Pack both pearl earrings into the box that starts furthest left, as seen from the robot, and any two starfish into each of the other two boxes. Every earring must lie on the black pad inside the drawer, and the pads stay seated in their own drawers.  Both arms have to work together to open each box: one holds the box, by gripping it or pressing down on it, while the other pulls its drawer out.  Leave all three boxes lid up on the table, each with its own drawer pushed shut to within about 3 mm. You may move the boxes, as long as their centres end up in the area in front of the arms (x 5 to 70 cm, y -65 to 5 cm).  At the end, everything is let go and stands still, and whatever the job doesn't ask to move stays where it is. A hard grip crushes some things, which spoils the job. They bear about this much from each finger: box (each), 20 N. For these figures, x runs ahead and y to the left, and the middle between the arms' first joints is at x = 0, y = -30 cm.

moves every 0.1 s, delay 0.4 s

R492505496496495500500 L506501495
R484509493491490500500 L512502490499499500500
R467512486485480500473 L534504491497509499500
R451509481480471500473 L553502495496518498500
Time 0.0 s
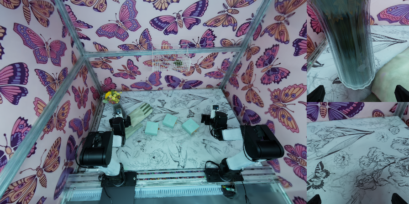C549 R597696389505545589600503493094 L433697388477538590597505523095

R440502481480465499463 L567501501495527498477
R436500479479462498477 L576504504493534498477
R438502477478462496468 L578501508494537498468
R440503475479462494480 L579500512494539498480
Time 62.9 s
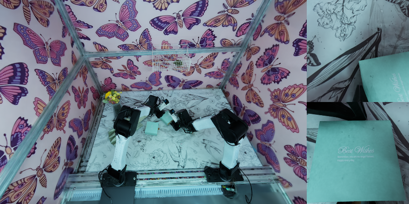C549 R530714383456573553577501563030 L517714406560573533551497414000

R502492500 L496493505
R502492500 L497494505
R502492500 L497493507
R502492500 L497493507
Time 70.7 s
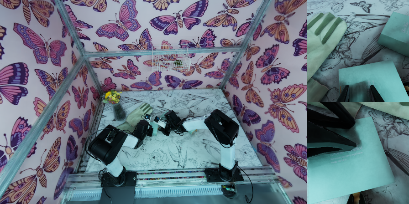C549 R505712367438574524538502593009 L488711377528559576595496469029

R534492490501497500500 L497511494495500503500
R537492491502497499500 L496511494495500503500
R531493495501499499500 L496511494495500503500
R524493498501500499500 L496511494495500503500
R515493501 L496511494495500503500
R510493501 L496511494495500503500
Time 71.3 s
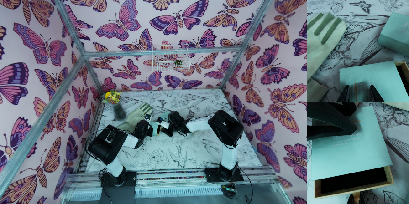C549 R512712364437575522536503593009 L488711377528559576595496468029

R507492502 L496511494495500503500
R507492502 L496511494495500503500
R505494502502501500513 L496511494495500503500
R504495502502501500513 L497511494495500503500
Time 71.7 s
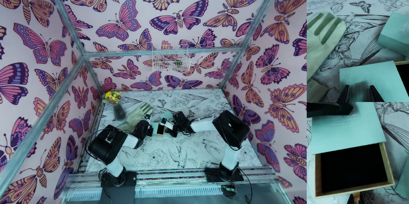C549 R517712363438575521536504593008 L488711377528559576595496468029

R502495503502501501509 L497510494495500503500
R501494505503501501500 L496510494495500503500
R501493505503501501500 L496511494495500503500
R500493505503501501500 L496511494495500503500
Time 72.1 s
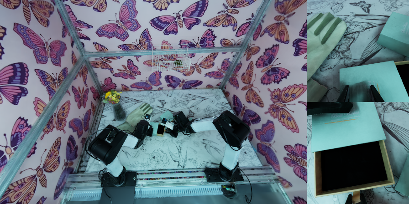C549 R518713363438576521536504593020 L488711377528559576595496468029

R500493505503501501500 L496510494495500503500
R500493505503501501500 L496511494495500503500
R500493504503501501500 L496511494495500503500
R500494504503501501500 L497510494495500503500
R499495504 L497510494495500503500
R499497503 L497510494495500503500
R499498502 L496511494495500503500
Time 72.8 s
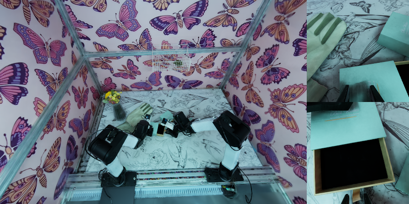C549 R518712363439576522536503593021 L488711377528559576595496468029

L496511494495500503500
L496510494495500503500
L496510494495500503500
R502495497498499499500 L496497494495500503500
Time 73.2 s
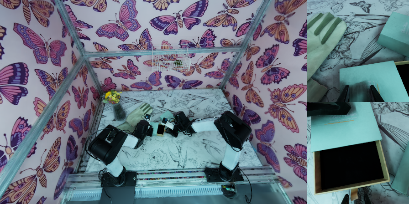C549 R518711364438575523537502593021 L488711377528559576595496468029

R504491494497499498500 L496484494495500503500
R514485483495493496500 L496485494496500502500
R521482473494486494500 L499486497
R533487459494478491507 L502486504
R541496448493472490507 L504485506504501498500
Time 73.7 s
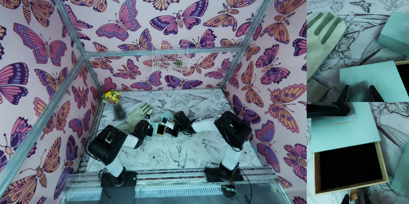C549 R518710363439575523537502593021 L488711375527562573595496469029

R548507440493469488500 L503485507504501498500
R553516436491469487500 L504485506504501498500
R549518440493470487500 L505485506504501498500
R544517446495472489500 L505486507505501498500
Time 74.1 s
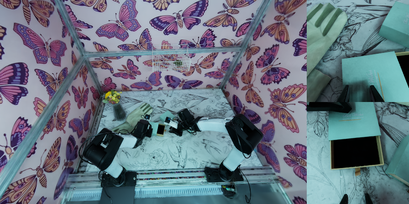C549 R526702358440578516524498597027 L486711373525566571595497469029

R529515462495483493500 L505487508505500498500
R516515477494494497500 L505487509505500498500
R506511486494498499500 L505487509505500498500
R502507490494499500500 L504487509505500497500
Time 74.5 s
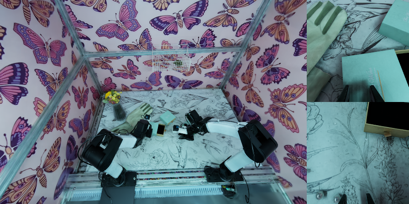C549 R544706344449586500497498600027 L486711372525568569595497469029

R500504492495499500500 L504487508506500497500
R500504491495499500500 L504488508505500497500
R500504491495499500500 L504488507505500497500
R500504491495499500500 L503490506504500498500
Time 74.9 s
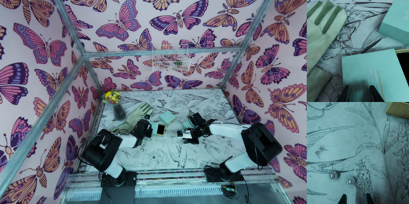C549 R546708341451587498494498600027 L486711372525568569595498468029

R500504491495499500500 L502493504503500498500
R500504492495499500500 L501497502
R501504493496499500500
R501503494497500499500
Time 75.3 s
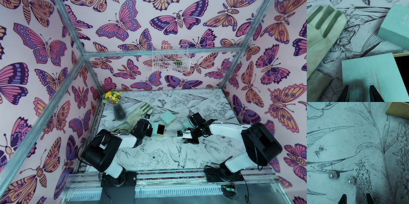C549 R546708341450587498494498600027 L487709374526565571595497468029

R501502497 L499502499
L499502499
L499502499
L499502499
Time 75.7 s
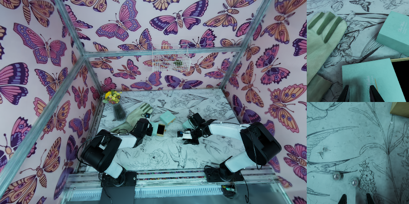C549 R546709340450586495493502600027 L487707375527563573595497468029

L499502499
L499502499
L499502499
R493504503501501501500 L493503491495501503495
R487507505502503501500 L487503484491503505495
R484511507503502502500 L473502467484507507492
R483512510505501503500 L463504452478512509492
R491513507504501501500 L464500467485507506492
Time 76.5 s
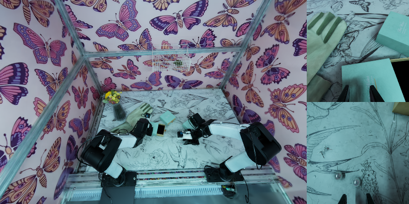C549 R547709339450587495494503600027 L487708374527564572595496468027

R497514501501500499500 L472499484493501503492
R499508501 L487506492496500502493
R498503503 L495508493496501501494
R499503503 L499508493497502501495
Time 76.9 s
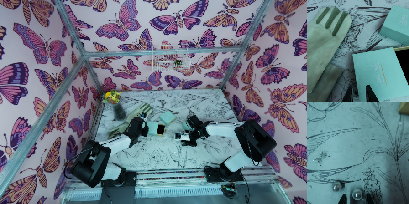C549 R543714339450586494494504600027 L476701368527570566594497465015

R499503503 L499508493497501501495
R499503503502500499495 L499508493497501501495
R499503503502500499495 L499508493497501501500
R500502502501500499492 L499507494497501501500
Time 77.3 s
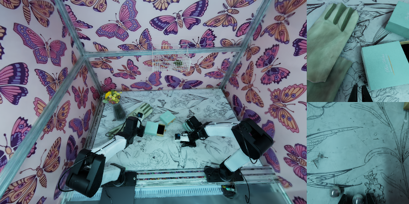C549 R543715338450586493494504600027 L474701367527571565594497466004

R501502500500500499492 L499505495
R502502499500500499492 L499502498499500501506
R502502498499500499493 L499501499
R502502498499500498494
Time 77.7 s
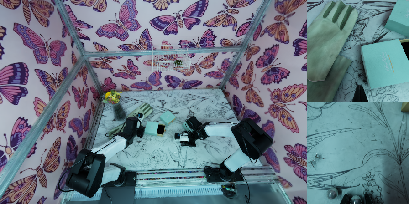C549 R542715339449586495494502600019 L474703366527572564594497465000

R503502498499500498495
R503502499500500498495
R502502499500500499495
R502502499500500499506
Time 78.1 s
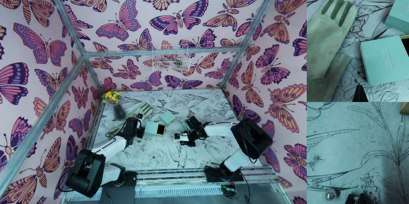C549 R542715339449586495494502600012 L474703366526573563593497465000

R505497494497500497500
R508493489495500496500
R505484495497500498500
R501476501500501500500
